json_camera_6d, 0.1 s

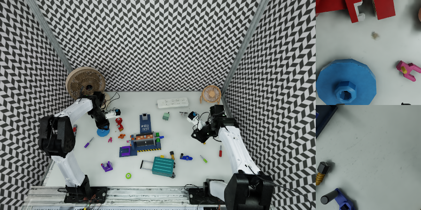R 197 157 782, -39 32 86, 73 -47 50, 27. L -322 129 908, 8 62 78, 45 68 -58, 42. Camera 871, -1 -64 -77
{"right": {"position": [0.197, 0.157, 0.782], "rotation": [-0.562, -0.826, 0.049, 0.728, -0.465, 0.504], "gripper": 0.027}, "left": {"position": [-0.322, 0.129, 0.908], "rotation": [0.891, -0.397, 0.220, 0.446, 0.679, -0.583], "gripper": 0.042}}

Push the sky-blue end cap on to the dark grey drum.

{"right": {"position": [0.215, 0.155, 0.777], "rotation": [-0.501, -0.856, 0.131, 0.814, -0.414, 0.408], "gripper": 0.028}, "left": {"position": [-0.347, 0.130, 0.919], "rotation": [0.882, -0.383, 0.274, 0.470, 0.679, -0.564], "gripper": 0.043}}
